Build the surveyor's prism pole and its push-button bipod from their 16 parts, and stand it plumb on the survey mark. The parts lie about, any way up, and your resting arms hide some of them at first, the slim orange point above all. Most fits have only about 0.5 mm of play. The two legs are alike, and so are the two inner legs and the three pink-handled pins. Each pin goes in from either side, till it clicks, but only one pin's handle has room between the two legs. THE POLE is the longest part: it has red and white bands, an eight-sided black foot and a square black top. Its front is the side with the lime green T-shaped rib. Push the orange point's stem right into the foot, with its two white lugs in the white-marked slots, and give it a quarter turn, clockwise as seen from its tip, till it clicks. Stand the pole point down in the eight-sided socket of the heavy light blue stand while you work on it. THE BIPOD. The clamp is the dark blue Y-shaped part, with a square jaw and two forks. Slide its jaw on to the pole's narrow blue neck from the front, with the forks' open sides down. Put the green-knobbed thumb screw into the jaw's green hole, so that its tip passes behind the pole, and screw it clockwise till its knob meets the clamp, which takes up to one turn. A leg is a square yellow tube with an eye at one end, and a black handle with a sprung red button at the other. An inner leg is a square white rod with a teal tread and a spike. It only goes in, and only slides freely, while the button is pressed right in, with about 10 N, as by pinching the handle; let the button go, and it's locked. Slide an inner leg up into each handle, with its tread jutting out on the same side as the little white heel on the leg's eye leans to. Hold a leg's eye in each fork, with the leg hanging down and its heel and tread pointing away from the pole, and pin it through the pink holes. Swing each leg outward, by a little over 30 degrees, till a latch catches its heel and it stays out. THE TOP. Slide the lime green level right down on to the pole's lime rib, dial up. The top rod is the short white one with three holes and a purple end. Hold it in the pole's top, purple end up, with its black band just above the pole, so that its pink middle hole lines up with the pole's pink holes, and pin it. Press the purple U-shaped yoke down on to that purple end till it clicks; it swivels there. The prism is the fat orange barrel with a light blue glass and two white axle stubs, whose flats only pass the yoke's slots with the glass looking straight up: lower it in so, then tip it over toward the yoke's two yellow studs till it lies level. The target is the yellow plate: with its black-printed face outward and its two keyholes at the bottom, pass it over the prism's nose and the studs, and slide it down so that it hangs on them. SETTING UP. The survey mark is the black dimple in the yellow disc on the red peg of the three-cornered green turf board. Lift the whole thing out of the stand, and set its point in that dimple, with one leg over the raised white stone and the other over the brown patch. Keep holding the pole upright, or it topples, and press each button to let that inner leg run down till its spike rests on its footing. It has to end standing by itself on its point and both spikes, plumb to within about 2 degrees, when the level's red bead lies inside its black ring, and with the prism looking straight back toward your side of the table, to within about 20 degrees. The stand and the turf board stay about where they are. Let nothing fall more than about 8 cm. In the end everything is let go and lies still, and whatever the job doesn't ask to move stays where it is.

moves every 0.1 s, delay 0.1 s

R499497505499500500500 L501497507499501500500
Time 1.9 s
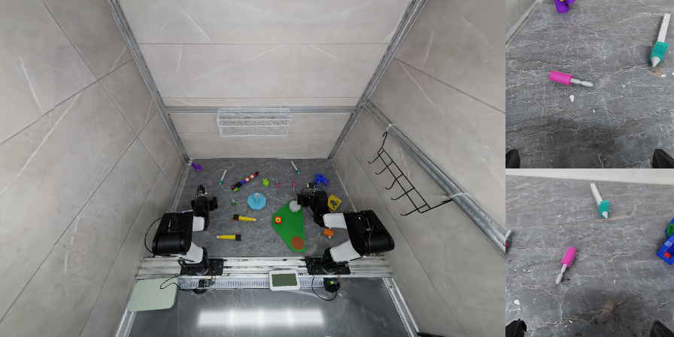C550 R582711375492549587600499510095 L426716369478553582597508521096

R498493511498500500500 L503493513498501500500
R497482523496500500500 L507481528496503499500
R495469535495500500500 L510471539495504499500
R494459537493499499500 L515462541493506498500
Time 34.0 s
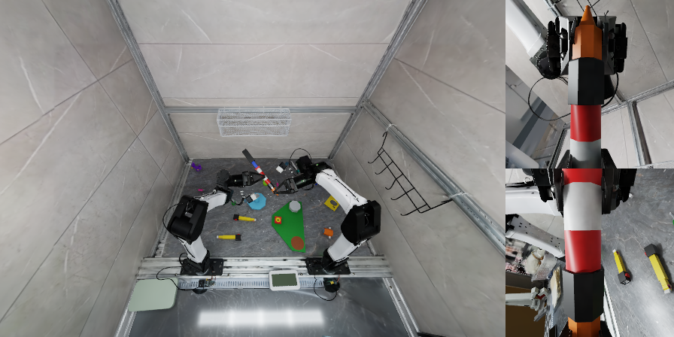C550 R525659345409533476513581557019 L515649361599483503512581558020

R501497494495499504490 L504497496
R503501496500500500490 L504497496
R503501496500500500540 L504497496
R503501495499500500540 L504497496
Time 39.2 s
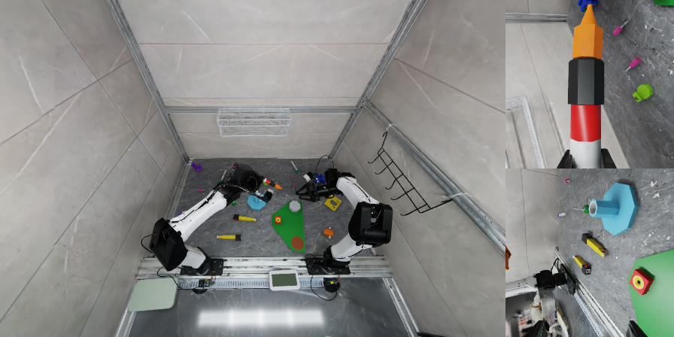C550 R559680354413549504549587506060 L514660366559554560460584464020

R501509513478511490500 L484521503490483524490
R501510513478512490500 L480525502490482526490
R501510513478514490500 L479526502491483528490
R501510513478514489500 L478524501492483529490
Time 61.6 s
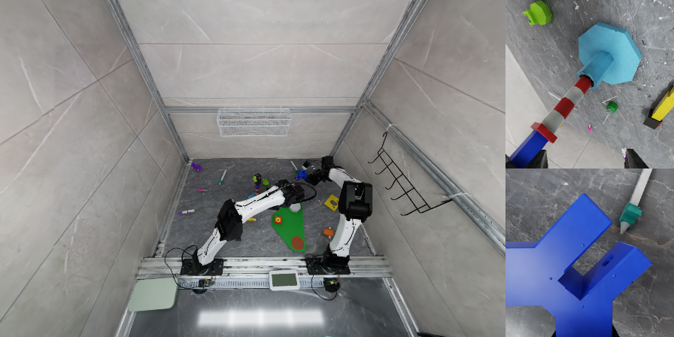C550 R588711402468584543576495565028 L517685353466578552491553415056

R462450518522497511490 L503476493502490483500
R456450515522497513490 L503475492502489481500
R464452515520497511490 L502476494502491484500
R461449516521496512490 L502474494502491483500
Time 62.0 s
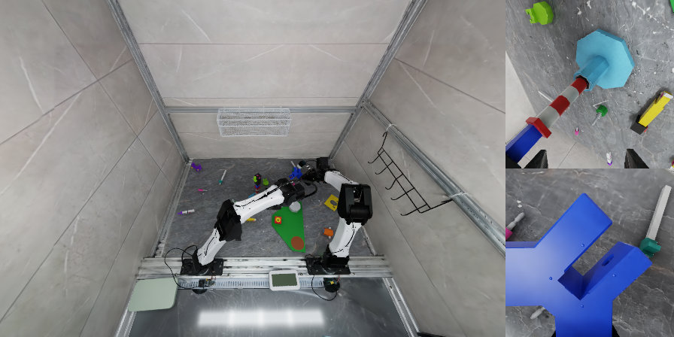C550 R577708402462578549576496565028 L518683351470582549504553415056

R461447517521496513490 L503474494502490483500
R455446514522495514490 L503474493502489481500
R463448514520495512490 L503474495503491484500
R461446513520494513490 L501475496503491483500
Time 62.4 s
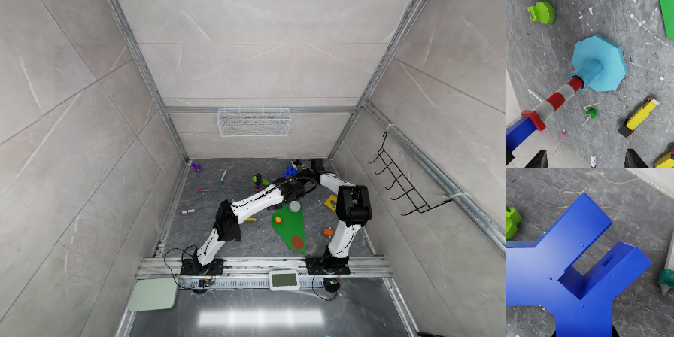C550 R566705403454571554575498567028 L518681349474584547516552416056

R461444514520494514490 L500476497503490482500
R454443512521493516490 L499477497503489481500
R462446511520494513490 L499480499503491484500
R460444509520493514490 L499482501504491483500
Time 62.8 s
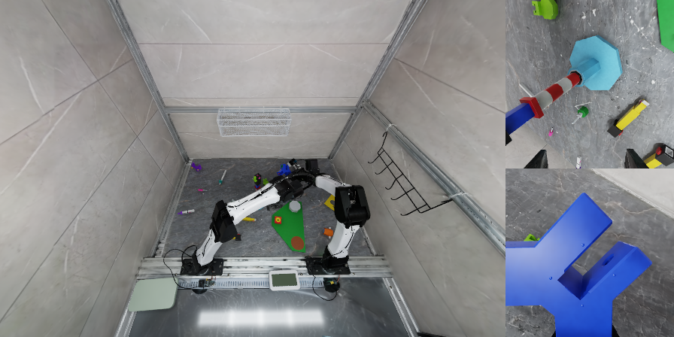C550 R557702404447564556573501568028 L517679348477586546527551418056

R460441510520493515490 L499484502505490482500
R455438510521492517490 L498484502505489481500
R462442509519492514490 L501481503505491482500
R461445507518491515490 L503481504506491481500
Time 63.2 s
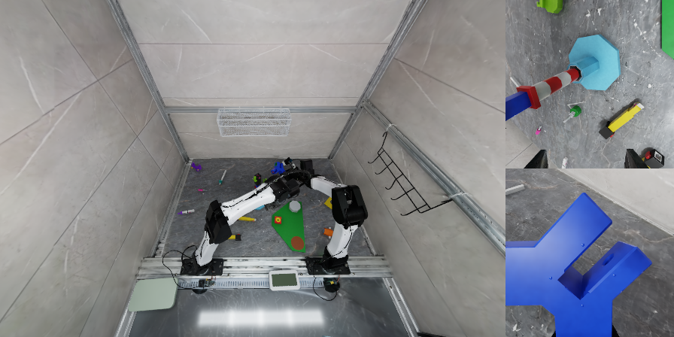C550 R545697404439555557570503571028 L515679348481587545539549422056

R460447506517491515490 L502482504505490481500
R454447506518490517490 L500483504505489480500
R462453506516491514490 L502482504505492482500
R461455506515490515490 L502482504506491482500
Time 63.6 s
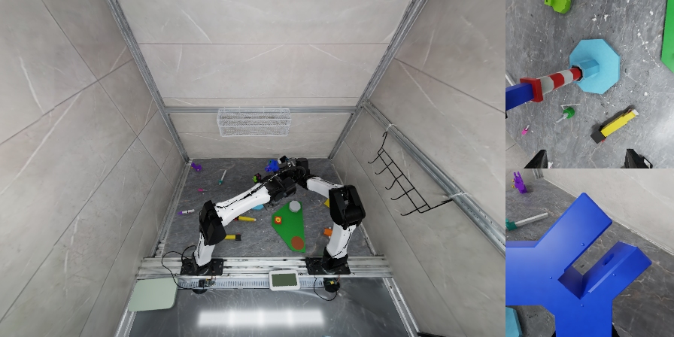C550 R534691404430544556565506576028 L513678348486588546551546427056

R460453508515490515490 L503481504506491481500
R454447508517489517490 L501482505506489480500
R462447508517491515490 L502482505505492482500
R460444506517490515490 L503481505505491481500
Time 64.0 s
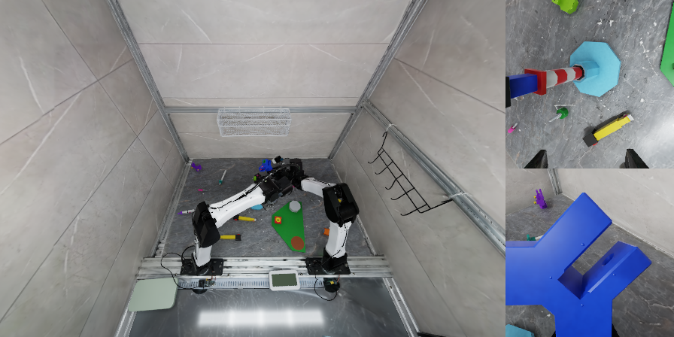C550 R522690403421535551558512581028 L511677348491588547562542434056

R460442506517489516490 L503481505506491480500
R457442507517488517490 L502482505506490480500
R464447504516489515490 L503481505505492482500
R468449502515490514490 L505480506506493482500
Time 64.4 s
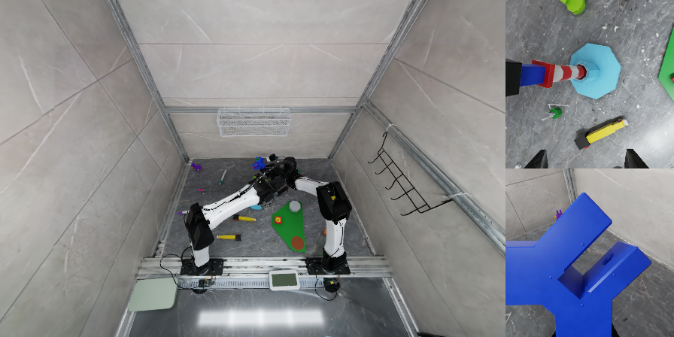C550 R510685404414525545549515586028 L510677348495588548572536441056

R473450502514491513490 L505482505505494484500
R475450504515492512490 L504483504505495485500
R477452502514493511490 L505482505505495486500
R480454501514493510490 L505482505505496486500
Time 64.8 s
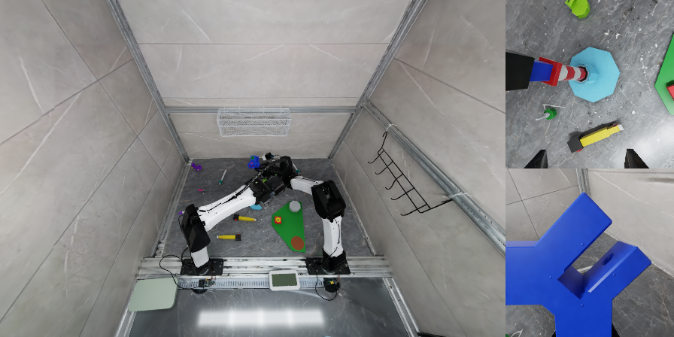C550 R505682404411519541544517588028 L509677349499587549577532445056

R484456501514494509490 L506482505505496487500
R486457502514495509490 L505482504505497488500
R487459501513495509490 L505482504505497488500
R486459501513495509490 L505482504504498489500
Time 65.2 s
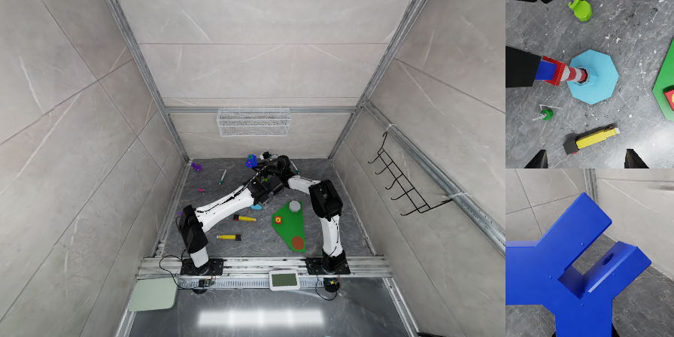C550 R500680404409516538540518590028 L509676349501587550580529448056

R486459501513495509490 L505482504504498489500
R489459501514496508490 L506482505504498490500
R493460501514497507490 L506482504505499490500
R495461501513497506490 L505482504505499491500
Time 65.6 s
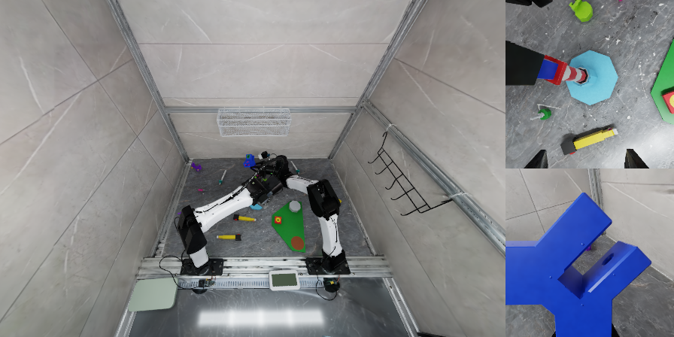C550 R498680404408514536538519591028 L509676349503587550582527450056

R496462501513498506490 L504484503504500492500
R496462501513498506490 L504489503502500495500
R496463501513498506490 L503497502
R497466501512498506490 L503501501
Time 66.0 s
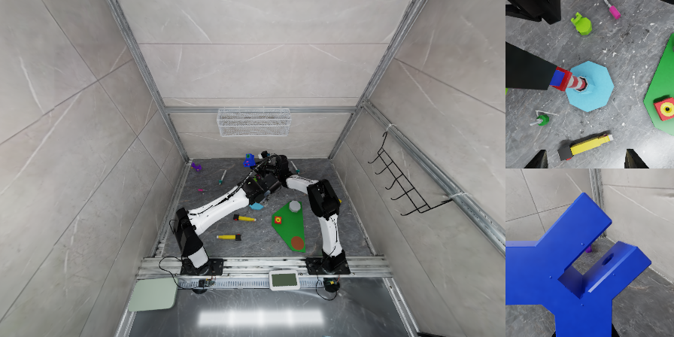C550 R497677404407511535537517592028 L509672350508584553584523451056

R498473500510499504490 L502501501
R499483499506499503490
R500491499503500501490
R500494499
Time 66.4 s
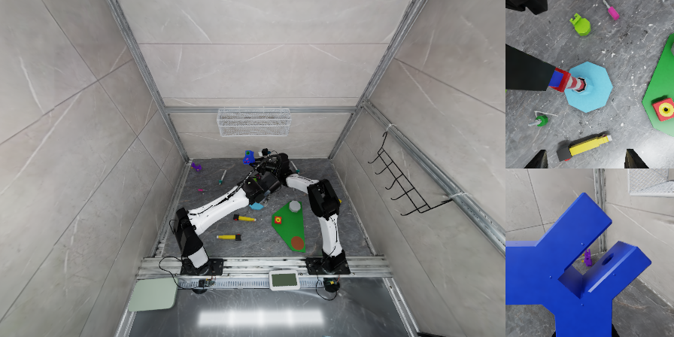C550 R497672405406505534535511593028 L510672350509584553584522451056

R500496500
R500496500
R501496500
R501496501
R501496501
R501497501
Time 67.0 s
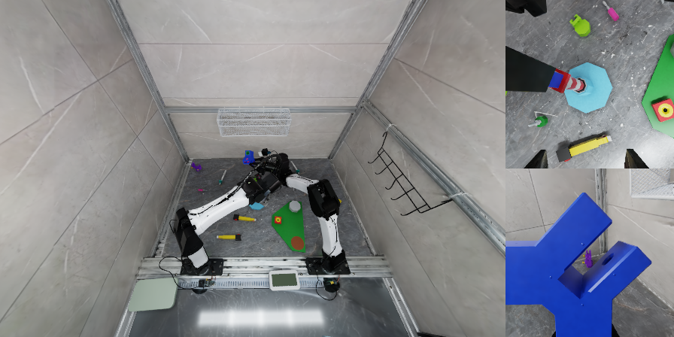C550 R496671404406505534534511593028 L510671350509584553584522451056

R501497501
R501498500
R501498500
R501498500
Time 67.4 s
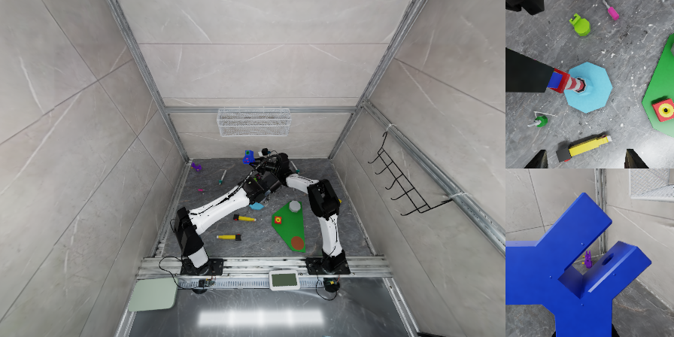C550 R496671405406504534535511593028 L510672350508585553584522451056

hold
hold
hold
hold
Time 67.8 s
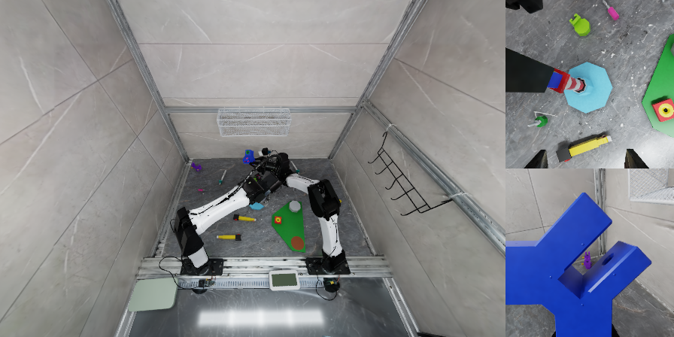C550 R496670405406504535535510593028 L510672350508585553584522451056

R486497499500495503490 L498499500501497496500
R472491498501491506490 L495498501501494492500
R459488497501487508490 L493497501502491488500
R452500496499484508490 L491495500502489484500
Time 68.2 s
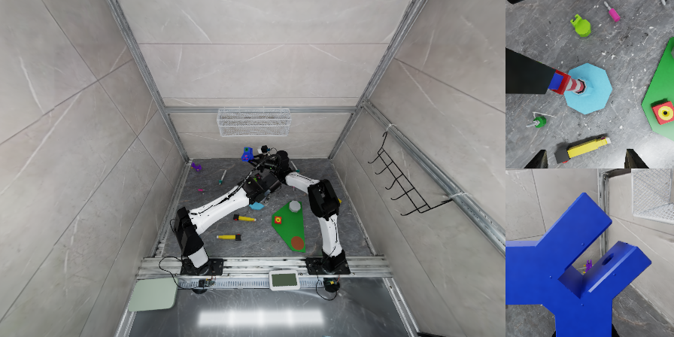C550 R491660405405497530530506595028 L509673351509584553587520454056

R451515496495483507490 L491489499503488480500
R461523498493486504490 L494488500504490481500
R472523499493489503490 L494488500504489480500
R479520499494491502490 L494490501504488478500
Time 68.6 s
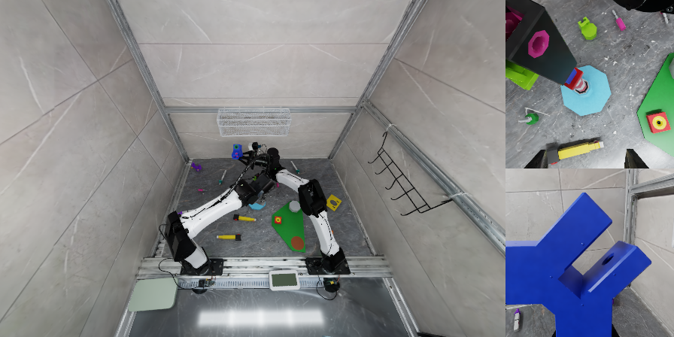C550 R477658403402490516515507599028 L506671351515581556593507464056

R486519501495494501490 L493491501503486476500
R491523502495496500490 L492489502503486474500
R494528503495497499490 L494487503504486473500
R495529504495498499490 L494487503504486472500
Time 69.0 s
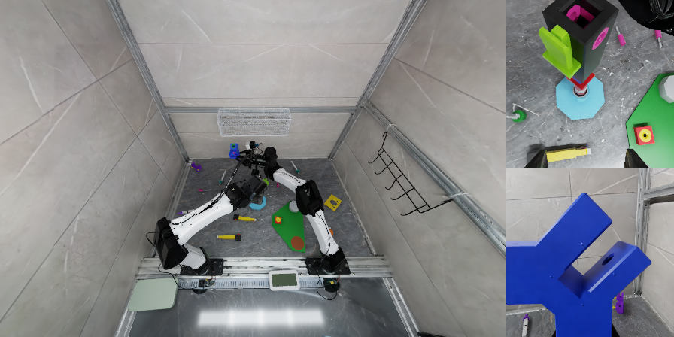C550 R475655402402487512511507599028 L502671351522577560597489478056

R495529504495498498490 L494486503504487472500
R496529504495498498490 L494486503504487472500
R496526504495499498490 L495485503505488471500
R498518503497499499490 L495486503505489471500
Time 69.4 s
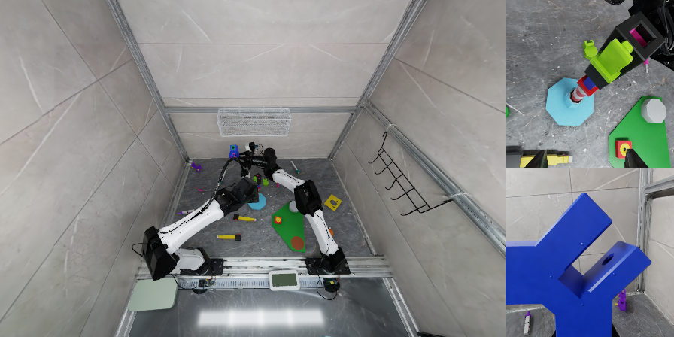C550 R474661403401489511510511599028 L498669352530569565594467492056

R499506501 L495485503505489471500
R501497499 L495484504505490470500
R501494499 L495483504506490470500
R501495499 L494483503506491470500
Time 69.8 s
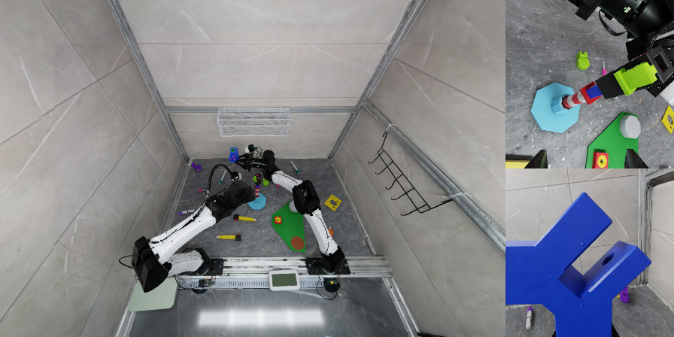C550 R474664403401490510509512599028 L495669353536561570585448502056

R501496500 L495482503506492470500
R501496500 L495481504506492469500
R501496500 L494480504507493469500
R500497500 L494480503507494469500
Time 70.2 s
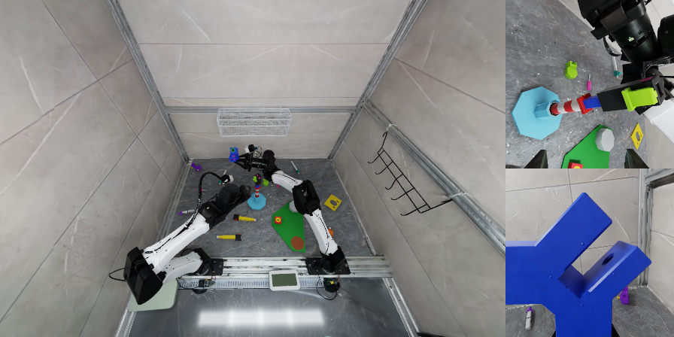C550 R474664403401489510509512599028 L490667354542548577567426510056

R501497500 L493479502507495469500
R501497500 L494478502508496468500
R500497500 L493477505508497468500
R500497500 L492476507508498468500
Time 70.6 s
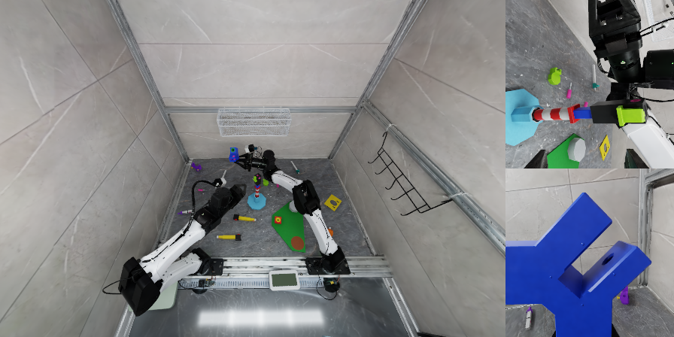C550 R474663403401489510509512599028 L486666355545537581548413513056

R501497500 L489471517507499469500
L487467524507501470500
L492469520507503476500
L495472521505506479500
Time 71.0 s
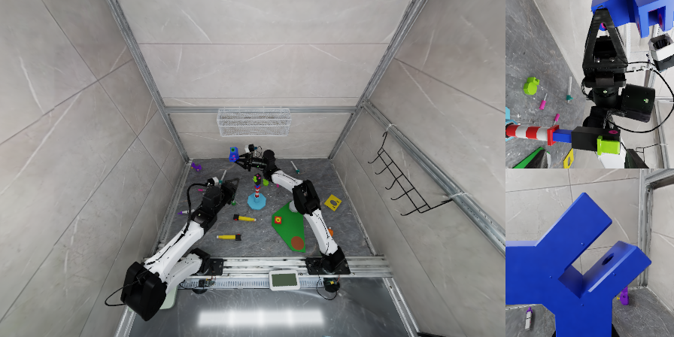C550 R474663403401489510509511599028 L479663363546524586523404515056

L495470523505508480500
L492466529506508480500
L496465520507507485500
L500463515509508486500
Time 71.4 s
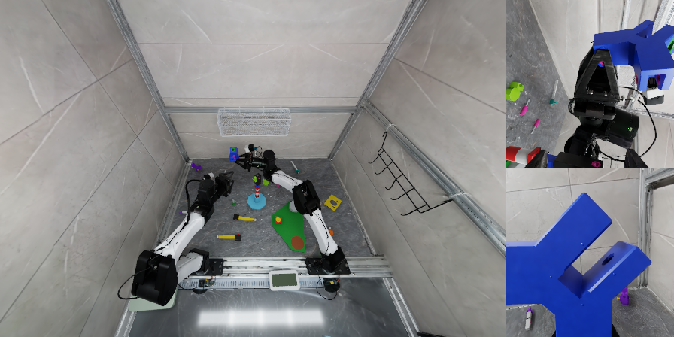C550 R474663403401489510509511599028 L473661374549519585504402519056

L499464513509508488500
L498468515508507489500
L495472514507506490500
L499473509507506492500
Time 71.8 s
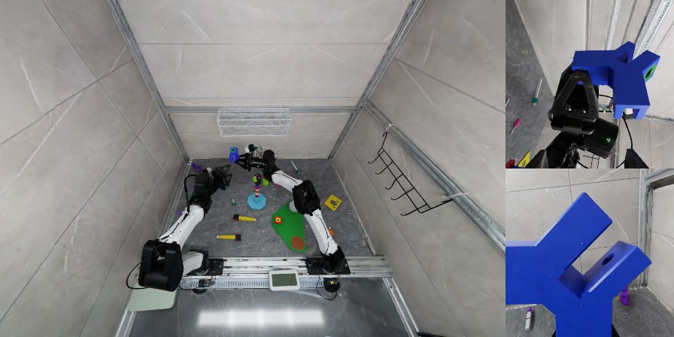C550 R474663403401489510509511599028 L470657380553513584495402519056

L501474506508506493500
L502476504508505494500
L502478504508504495500
L500479504507504496500
